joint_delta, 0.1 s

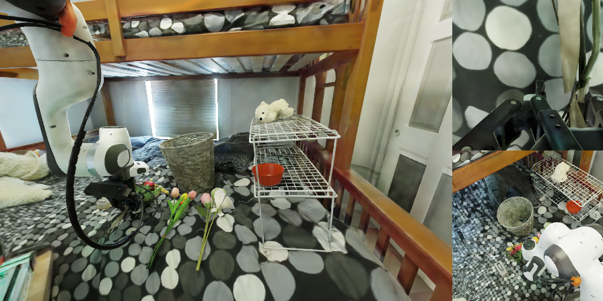R joints 21 24 16 -145 -20 171 12, 329 308 36, -1 6 -100, -68 73 5, 33. Camera 241 -387 476, 61 73 -30, 76 -64 -1

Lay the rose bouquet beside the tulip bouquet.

R500500500500500500500539
